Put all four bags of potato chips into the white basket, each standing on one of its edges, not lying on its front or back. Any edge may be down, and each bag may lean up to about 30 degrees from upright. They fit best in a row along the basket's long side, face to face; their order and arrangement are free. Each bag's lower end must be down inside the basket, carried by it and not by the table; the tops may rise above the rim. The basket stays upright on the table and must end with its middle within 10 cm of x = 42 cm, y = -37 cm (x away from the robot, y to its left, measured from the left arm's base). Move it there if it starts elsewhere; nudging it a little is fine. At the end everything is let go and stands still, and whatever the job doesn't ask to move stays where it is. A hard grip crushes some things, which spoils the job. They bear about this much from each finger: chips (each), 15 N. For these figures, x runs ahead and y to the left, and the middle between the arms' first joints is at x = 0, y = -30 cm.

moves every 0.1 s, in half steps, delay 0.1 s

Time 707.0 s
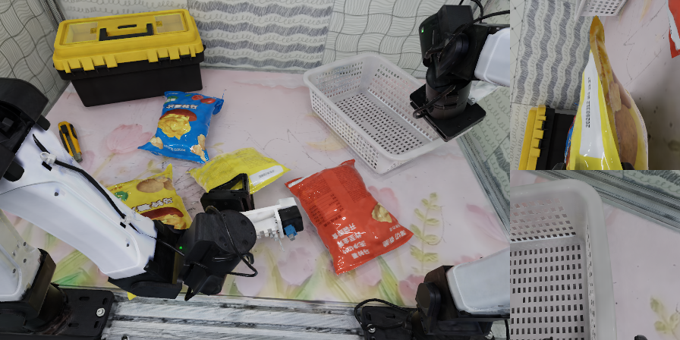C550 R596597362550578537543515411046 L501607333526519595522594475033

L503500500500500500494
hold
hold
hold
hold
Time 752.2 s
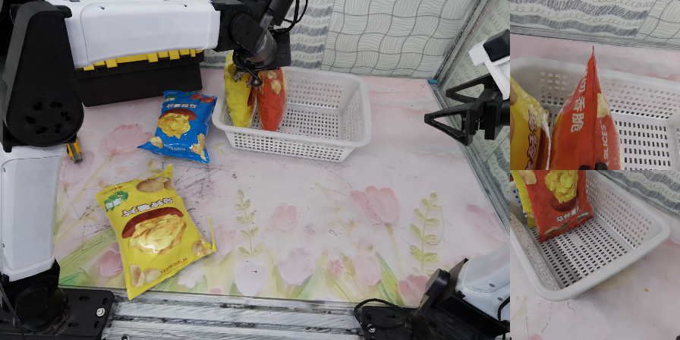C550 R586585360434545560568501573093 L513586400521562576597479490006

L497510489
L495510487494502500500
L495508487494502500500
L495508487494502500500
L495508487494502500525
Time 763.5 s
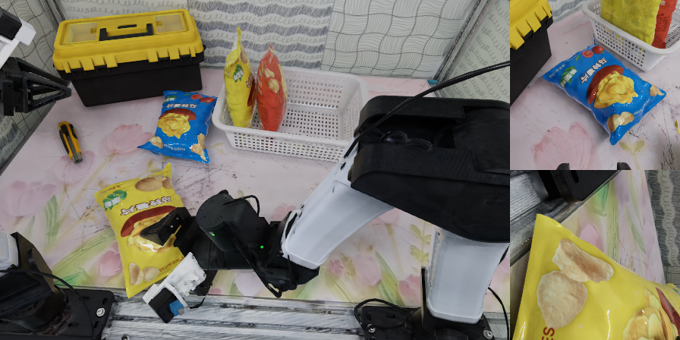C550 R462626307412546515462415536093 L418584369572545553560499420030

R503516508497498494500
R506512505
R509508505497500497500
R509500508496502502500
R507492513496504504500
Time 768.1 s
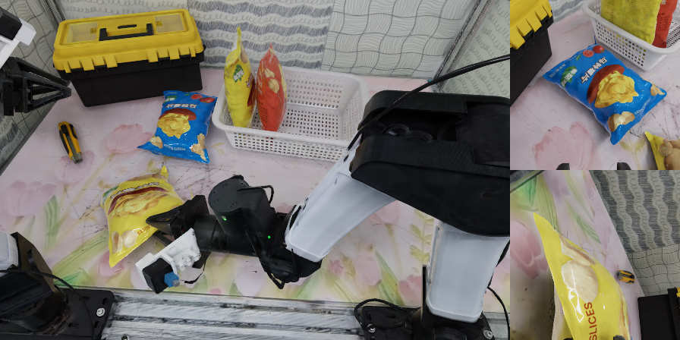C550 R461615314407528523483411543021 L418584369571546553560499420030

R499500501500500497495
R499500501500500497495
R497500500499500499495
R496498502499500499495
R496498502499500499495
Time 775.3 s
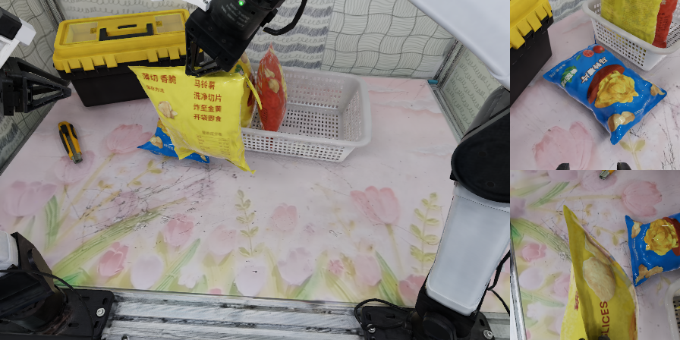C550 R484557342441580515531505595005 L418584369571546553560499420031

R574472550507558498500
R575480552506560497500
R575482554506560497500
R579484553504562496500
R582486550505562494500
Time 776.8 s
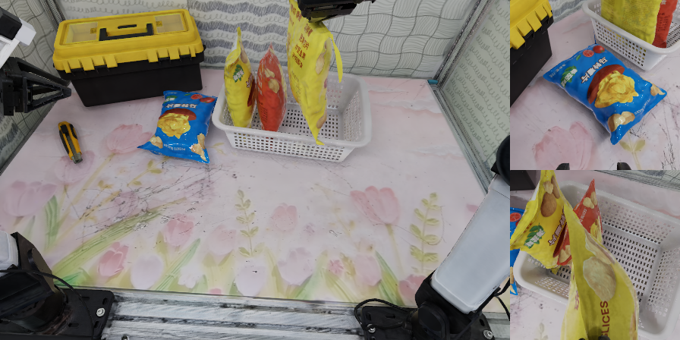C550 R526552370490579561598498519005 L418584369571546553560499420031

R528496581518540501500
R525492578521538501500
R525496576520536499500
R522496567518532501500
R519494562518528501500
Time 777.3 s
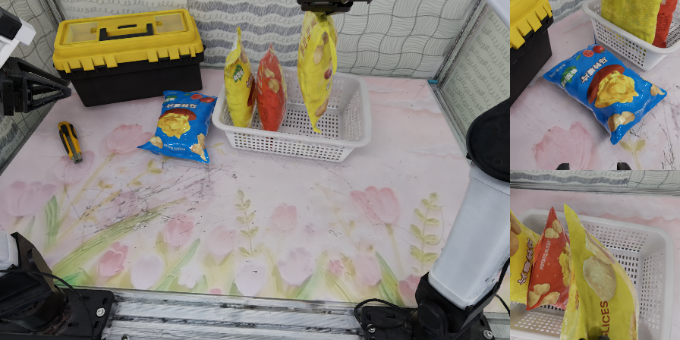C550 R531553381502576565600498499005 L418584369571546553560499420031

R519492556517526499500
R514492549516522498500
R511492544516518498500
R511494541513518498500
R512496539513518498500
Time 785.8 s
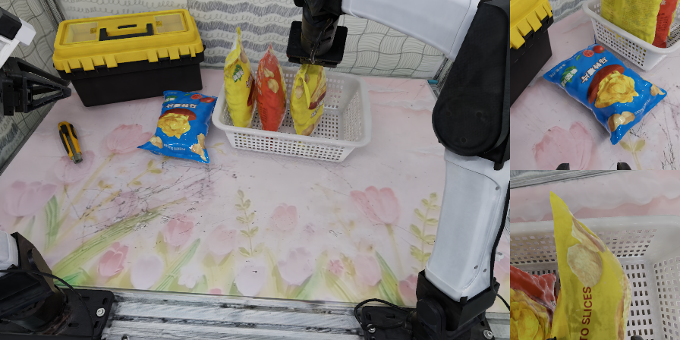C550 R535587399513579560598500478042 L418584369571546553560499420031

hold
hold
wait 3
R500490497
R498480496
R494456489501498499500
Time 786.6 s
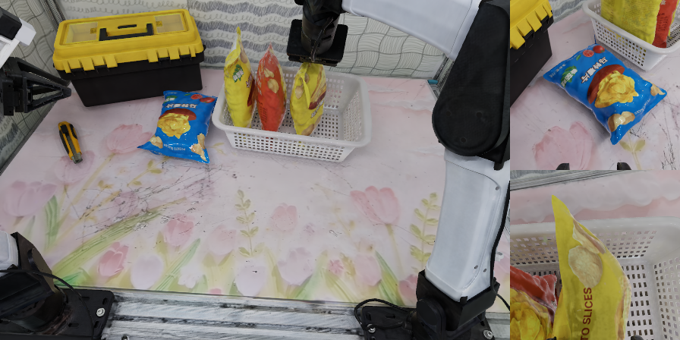C550 R535586399513578561598501478042 L418584369571546553560499420031

R492442482
R479448469503486494539
R462458459504476490539
R446478446508464486520
R437486444512456484500
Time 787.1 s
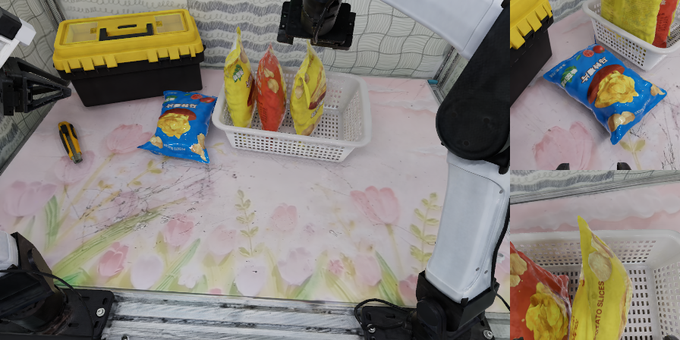C550 R532575396509576564599501484080 L418584369571546553560499420031

R436490448516452483500
R431486460522450485500
R428488463524448487500
R425492463526448486500
R425496463526448486500
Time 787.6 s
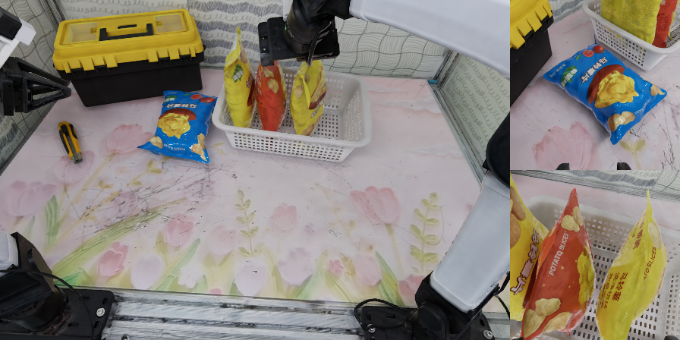C550 R521575384497571570599491513080 L418584369571546553560499420031

R422500463527446489500
R425502463527446489500
R427504461527446489500
R427504461528446488500
R428506460528446488500
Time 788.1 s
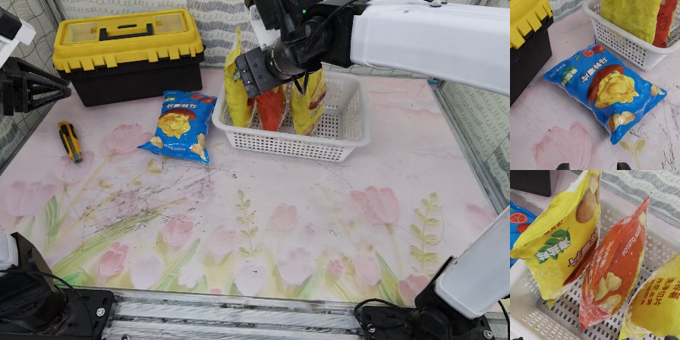C550 R509579375481564574589479541080 L418584369571546553560499420031

R431514462528446488500
R434520462528446488500
R434528465528446488500
R434530468528446488500
R435534469529444489500
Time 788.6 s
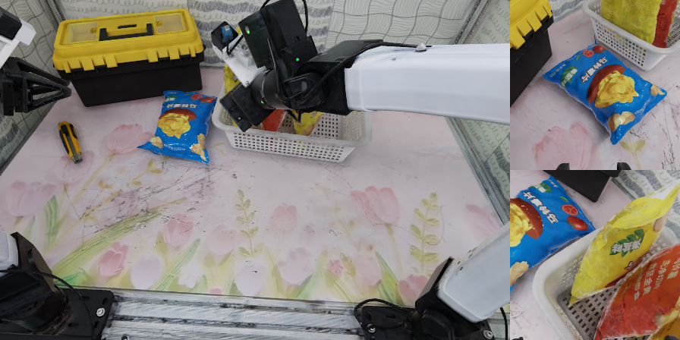C550 R500587368465559573569464562080 L418584369571546553560499420031

R438538469531444491500
R437546468529444489500
R435552467529444489500
R435558467529444489500
R444562466527446489500
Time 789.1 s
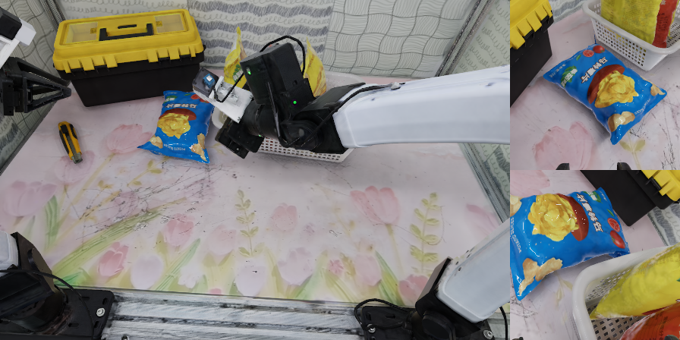C550 R492596363449553568544449573080 L418584369571546553560499420031

R454548470522456494500
R457534473523460496500
R461528474520466499500
R465530473516468498500
R471534473513472498500
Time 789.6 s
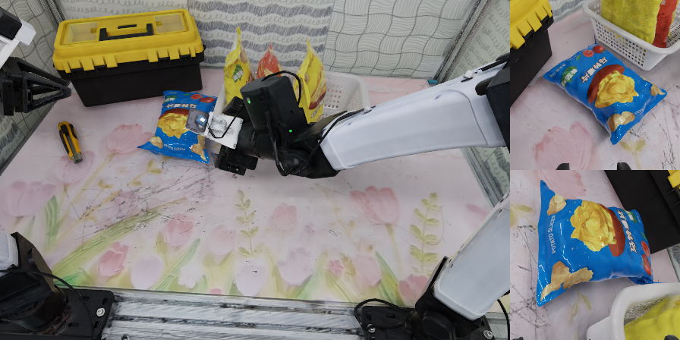C550 R487605360439550561525438575080 L418584369571546553560499420031

R475530474511476497500
R480526478507480498500
R481524477507480498500
R482526475506482500500
R484532474506482497500
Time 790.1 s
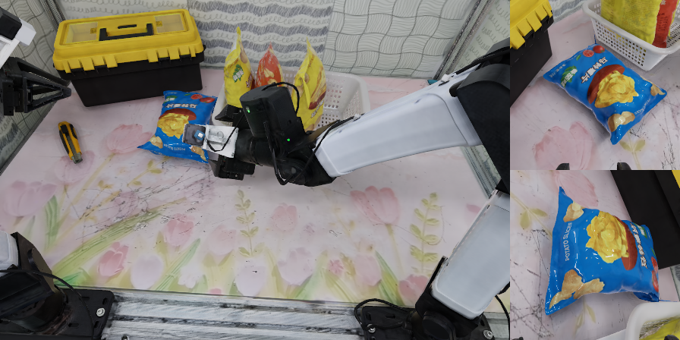C550 R484607359434547558517433573080 L418584369571546553560499420031

R485536475504482496500
R487528476503484497500
R488522478501488499500
R491518480500490500500
R491520480500490500500
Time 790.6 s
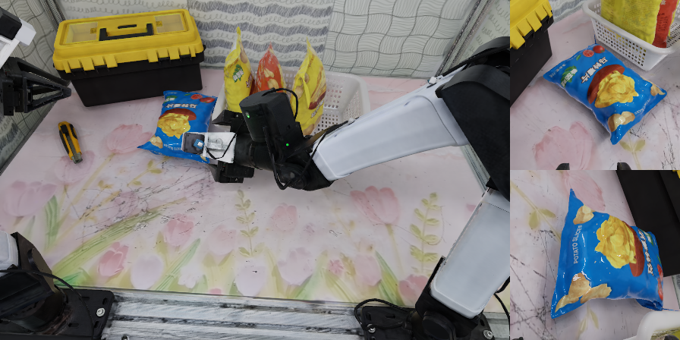C550 R483609358432547556512431572080 L418584369571546553560499420031

R492520482499492501500
R494522480499492501500
R494520483497494500500
R494510489
R496498496
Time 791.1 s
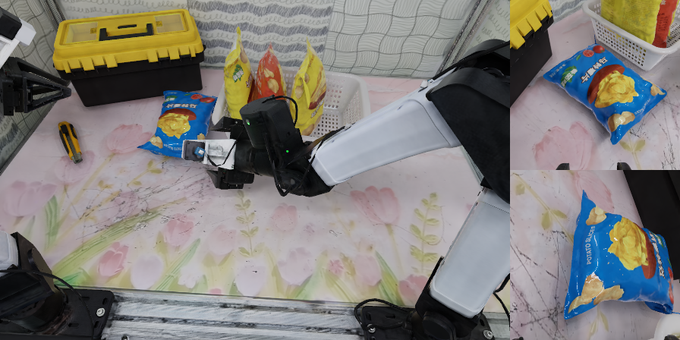C550 R483612356431548554510432573080 L418584369571546553560499420031

hold
hold
hold
hold
R482510510508500497500
R461518521517500497500
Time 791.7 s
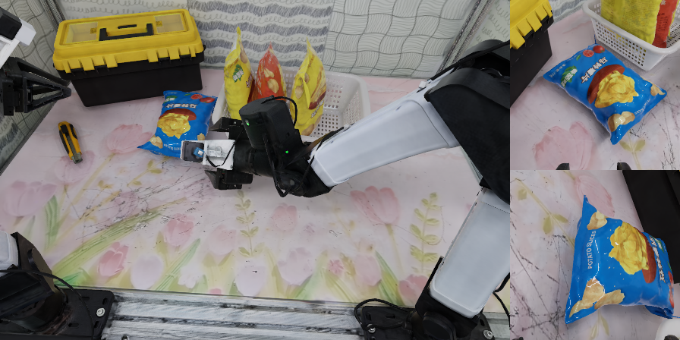C550 R482612356430547553510432572080 L418584369571546553560499420031

R439526536525500496500
R425518548532502498500
R436494550534504502500
R436488553537504505500
R435490554538506503500
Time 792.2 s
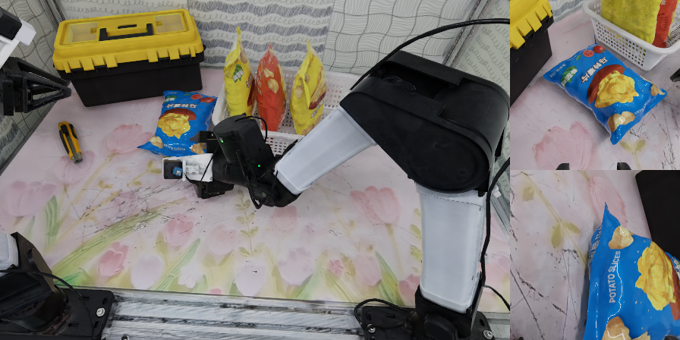C550 R471621359430544556503424565080 L418584369571546553560499420031

R439494550534506502500
R452504542527506501500
R464506541524506501500
R477508539519506504500
R488514530513506504500
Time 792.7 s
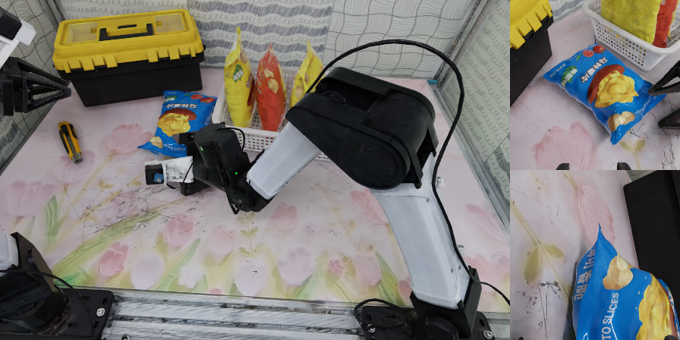C550 R461626365430536561502415552080 L418584369571546553560499420031

R495504528509506503500
R498508531503506500500
R500512541500506497500
R500512550500506497500
R504514551498506496500
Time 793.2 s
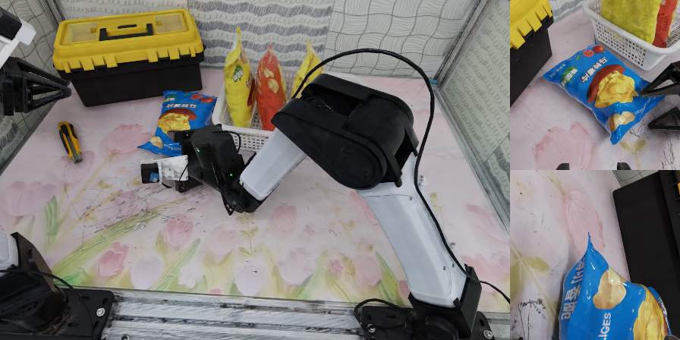C550 R457625369428530563505412547080 L418584369571546553560499420031

R504514548497504494500
R505516535497504494500
R505516524497502494500
R506514517
R506510517
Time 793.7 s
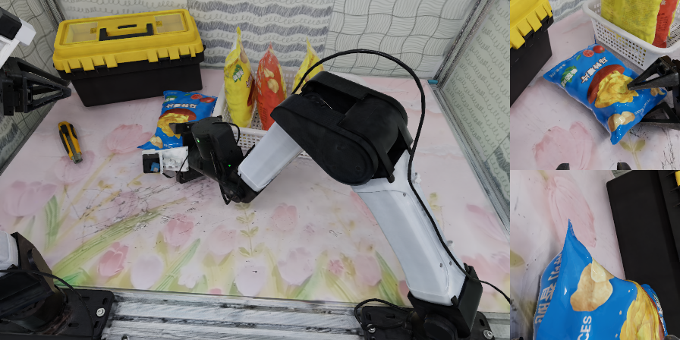C550 R457625374429529564506412547080 L418584369571546553560499420031

R505504518
R506498520
R506490522498504496495
R506482525500504497495
R506472528501504499494
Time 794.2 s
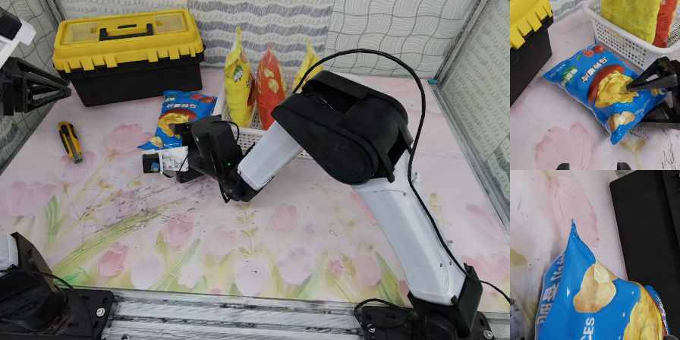C550 R457626374429531564504412548077 L418584369571546553560499420031

R505462530503504500494
R504454528503504503494
R501446528504504504494
R499440527506504505494
R499434530507504507494
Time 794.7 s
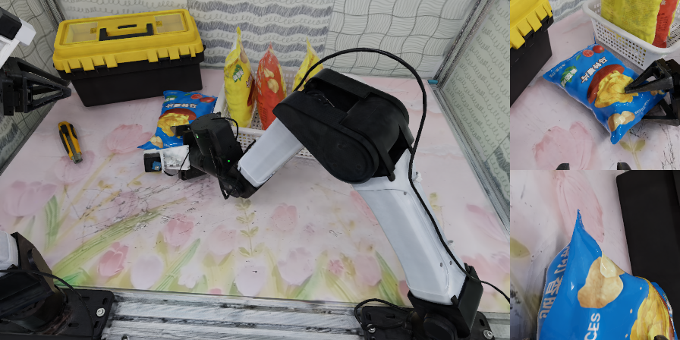C550 R458627376430534563502413549067 L418584369571546553560499420031

R499432530509504508494
R499434530509504508494
R501440528509504508494
R501444525507504507494
R501444523507504507494
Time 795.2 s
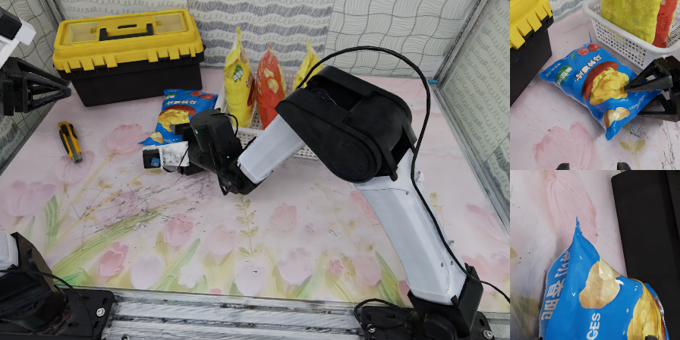C550 R458625377430533563502412548057 L418584369571546553560499420031

R501444523507504507494
R501444523507504507494
R499448521507504507494
R500466514506504505494
R503492506501502501494
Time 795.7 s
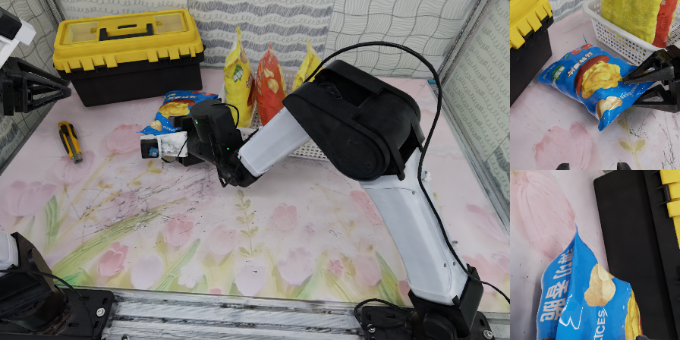C550 R457618379430529565505411545047 L418584369571546553560499420031

R503510500499502499494
R501512499499502499494
R501512499499500499494
R501512499499500499494
R503512500499500499494
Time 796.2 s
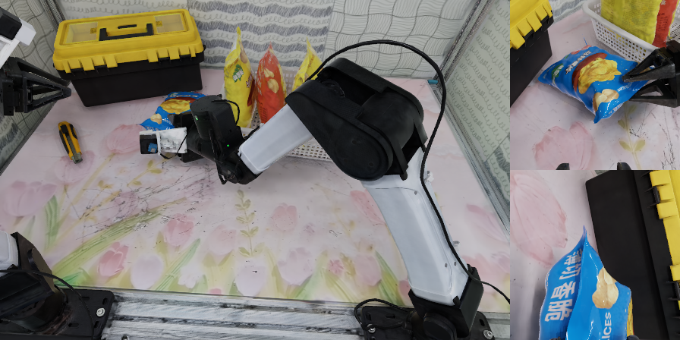C550 R457616380430528566506411544036 L418584369571546553560499420031

R501512499499500499494
R501512499499500499494
R501510499
R501510499
R501510499
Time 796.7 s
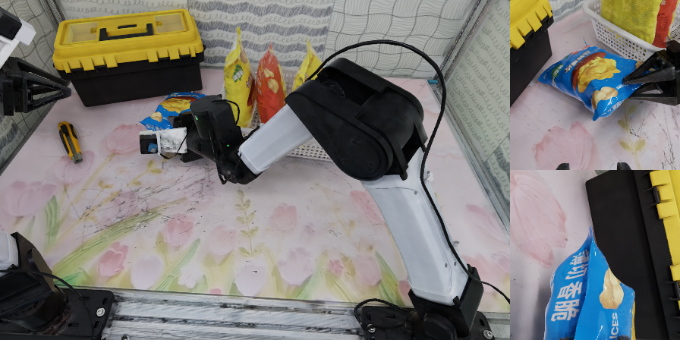C550 R457616380430528566506411544028 L418584369571546553560499420031

R501510499
R503514497499500499495
R504518496499500499495
R503518497499500499495
R503516497499500499495
R501512499499500499495
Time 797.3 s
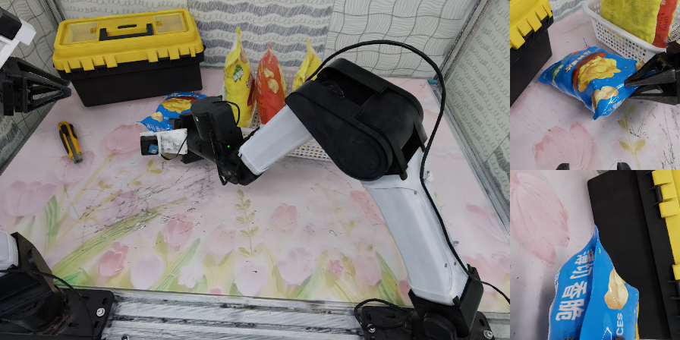C550 R457617380430528566505411545022 L418584369571546553560499420031

R501510499500500500495
R501510499500500500495
R501510499500500500495
R501510499499500499495
R500506500499500499495
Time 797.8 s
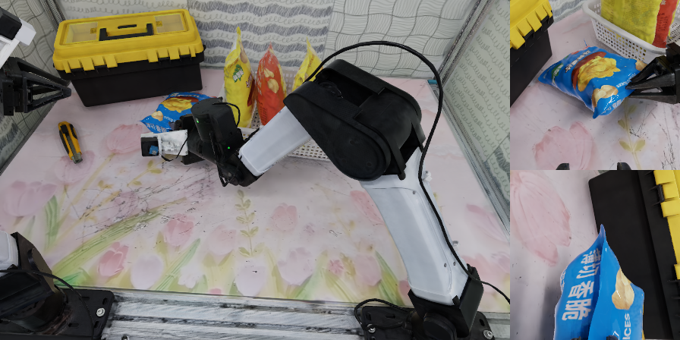C550 R458618379430529566505411545013 L418584369571546553560499420031

R500502500500500500495
hold
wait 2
R494490497494500500500
R490478496489500500500
R481456488473500502500
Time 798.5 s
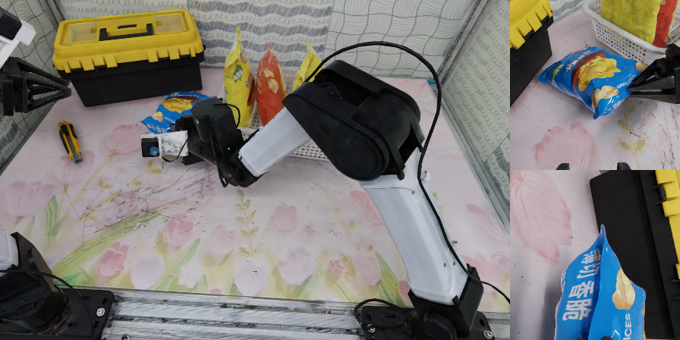C550 R458618379430529565505411545008 L418584369571546553560499420031

R475436482459502505500
R468414473449502507500
R462400462444500510500
R459392453442498512500
R463388449441496513500
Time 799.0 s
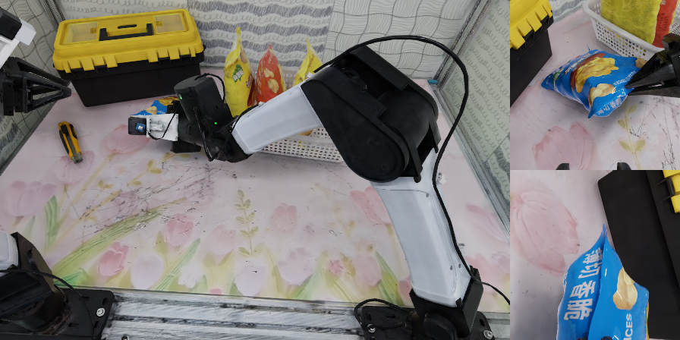C550 R454612378432543559508424565008 L418584369571546553560499420031

R470392447440496515500
R474396446438496513500
R478400441438498513500
R483400437438496513500
R488408434438496510500
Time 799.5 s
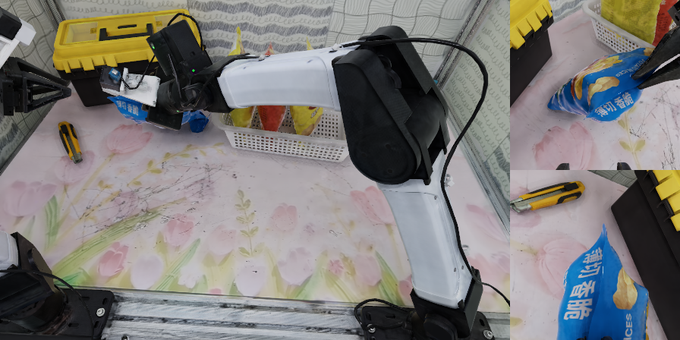C550 R448597374429556543513451586008 L418584369571546553560499420031

R492418432437496509500
R497424434435496508500
R498436435432496508500
R516446436435500502500
R532444437439508500500
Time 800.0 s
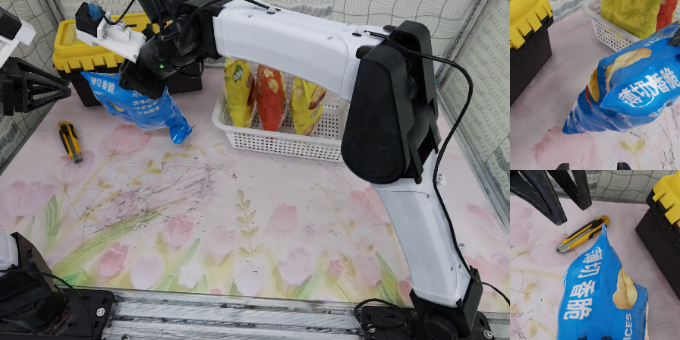C550 R445580366424560524516482597008 L418584369571546553560499420031

R559446443453518497500
R578444452467528497500
R584440458480528498500
R591418465492532503500
R593408472500536508500
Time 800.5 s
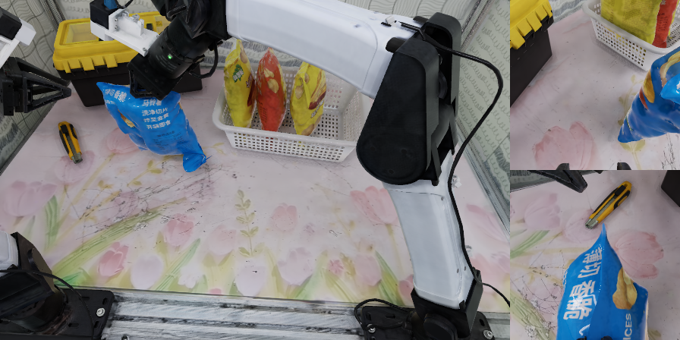C550 R454578358431570517528505596008 L418584369571546553560499420031

R594416476502538507500
R593422480506540508500
R592428485507540510500
R594436482507540510500
R568440489507530510500
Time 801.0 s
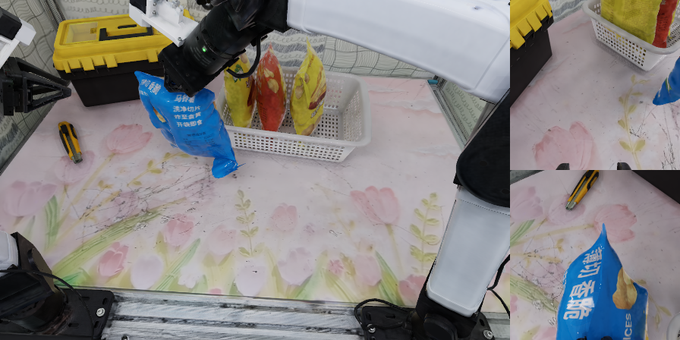C550 R472571352437572531549505587008 L418584369571546553560499420031

R568438492507530513500
R575442491509532514500
R593450483507534510500
R577444488509528511500
R576436492510528512500
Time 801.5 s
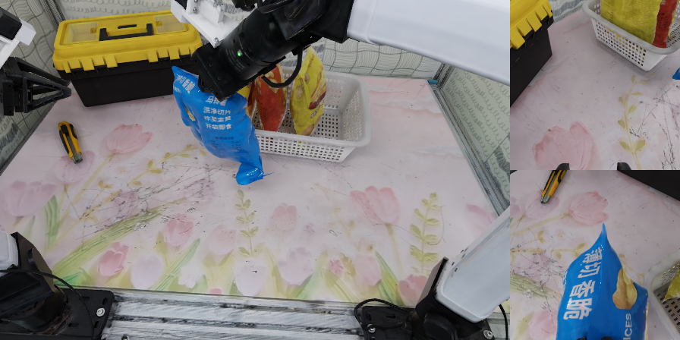C550 R486567349443570543563504577008 L418584369571546553560499420031

R583446493509530511500
R596452489507534510500
R580454491506528508500
R582452492505528510500
R586454493505530510500
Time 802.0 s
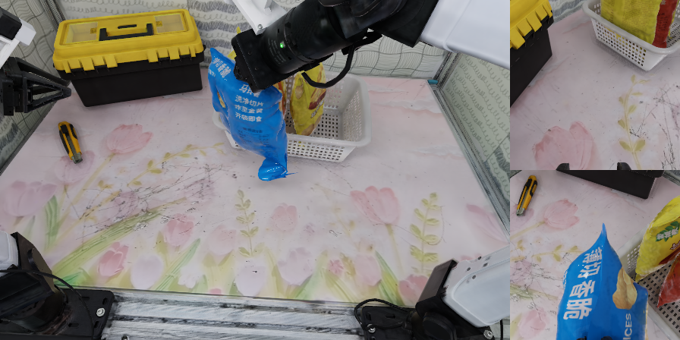C550 R499561348448566554575505566008 L418584369571546553560499420031

R600458493503534508500
R583460490503526506500
R583460496503528506500
R588468503504530504500
R601466507504534504500
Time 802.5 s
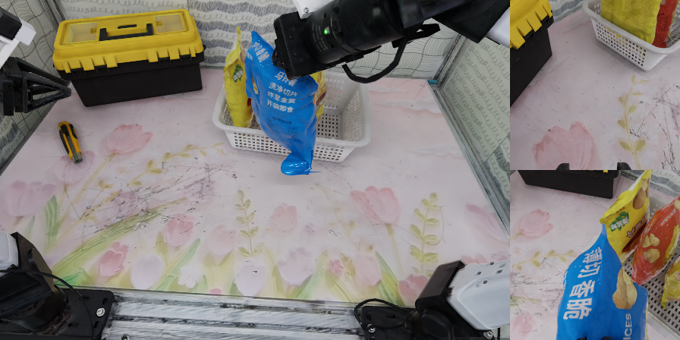C550 R513556349456564563585506552008 L418584369571546553560499420031

R581468502504526504500
R578472508503526503500
R577480518501528501500
R587480527501534501500
R589478537503536500500
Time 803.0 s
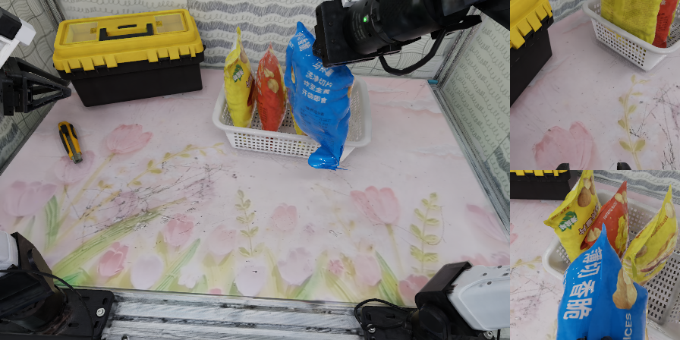C550 R528555354469565570593506535008 L418584369571546553560499420031

R582476544503536500500
R576476550503534500500
R568474559503534500500
R563472562506532500500
R557468568507532501500
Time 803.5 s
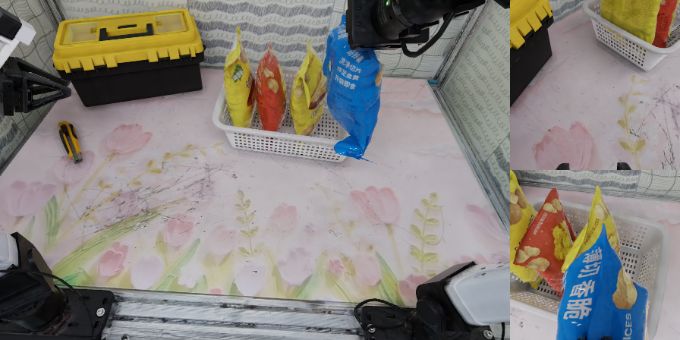C550 R543556366488567573599505512008 L418584369571546553560499420031

R542468545509524503500
R534464551511522502500
R530462559514522505500
R530460570516522507500
R527464556516520507500
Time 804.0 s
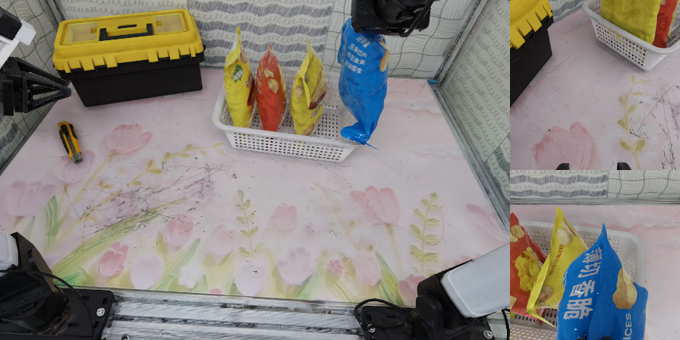C550 R550558378499568573600504498008 L418584369571546553560499420031

R521466545517516505500
R515464536517512505500
R514462538517512505500
R514464535517512505500
R511464529517510505500
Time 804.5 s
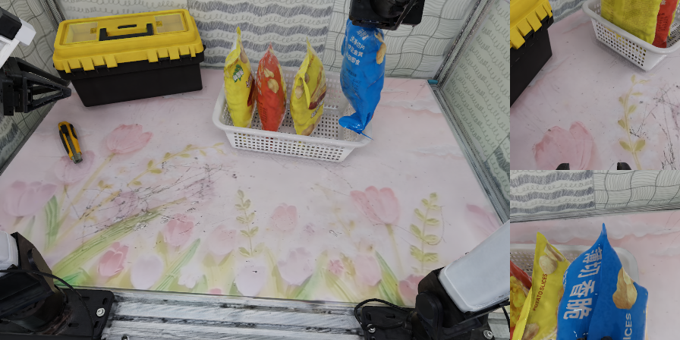C550 R553560387504567574599505490008 L418584369571546553560499420031

R511462524516510504500
R510460518516508504500
R509462517513508504500
R509464517513506504500
R510464518514508505500
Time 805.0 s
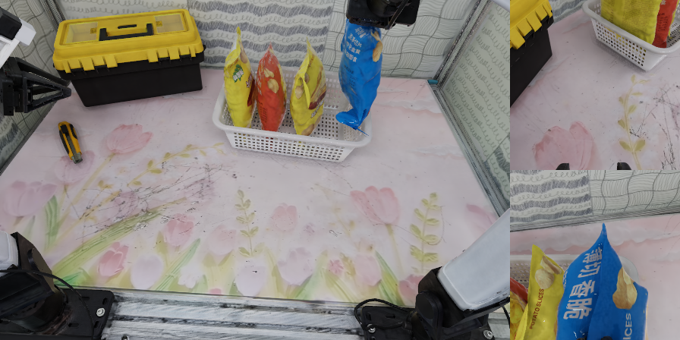C550 R553561391506566575599507487008 L418584369571546553560499420031

R509466517514506502500
R507464513514506502500
R507464507511504502500
R507464504511504502500
R507466504511504502500
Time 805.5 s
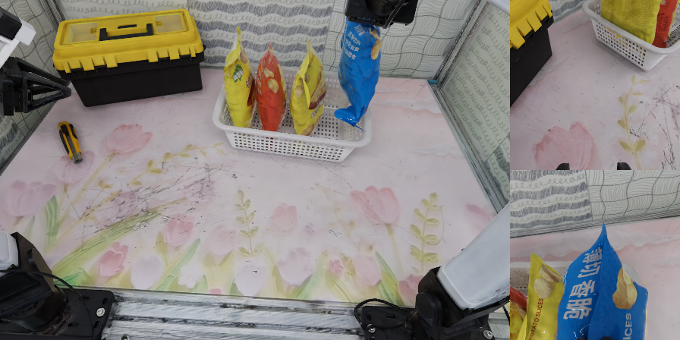C550 R554561393506564576599507486008 L418584369571546553560499420031

R506466503511504502500
R506466503510504501500
R506468500509504503500
R506470500507502501500
R504480498
